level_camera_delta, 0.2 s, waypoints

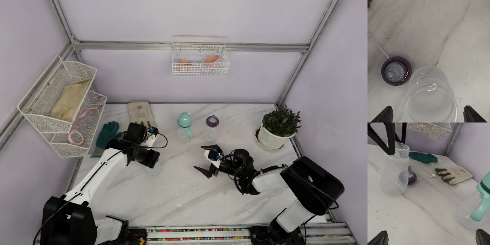R 90 742 430, -88 19 44, 37 -32 87, 90. L -130 730 427, 23 89 40, 88 -1 -47, 71. Camera 870, 2 76 65, 100 -2 0

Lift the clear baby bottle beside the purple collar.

R500500500500500500501 L505503507503499500499
